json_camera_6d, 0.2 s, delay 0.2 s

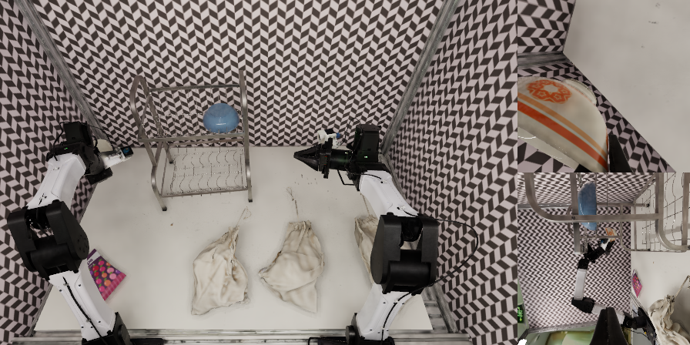R 112 -49 816, -96 -13 25, 10 66 74, 0. L -514 -9 947, -26 14 96, 48 88 0, 6. Camera 889, -1 -63 -78
{"right": {"position": [0.112, -0.049, 0.816], "rotation": [0.259, -0.737, 0.625, 0.102, 0.664, 0.741], "gripper": 0.000}, "left": {"position": [-0.514, -0.009, 0.947], "rotation": [0.841, -0.456, 0.291, 0.476, 0.879, 0.004], "gripper": 0.006}}

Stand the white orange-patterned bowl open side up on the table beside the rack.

{"right": {"position": [0.112, -0.049, 0.817], "rotation": [0.258, -0.735, 0.626, 0.101, 0.665, 0.740], "gripper": 0.000}, "left": {"position": [-0.536, -0.010, 1.035], "rotation": [0.889, -0.051, 0.455, 0.169, 0.960, -0.223], "gripper": 0.000}}
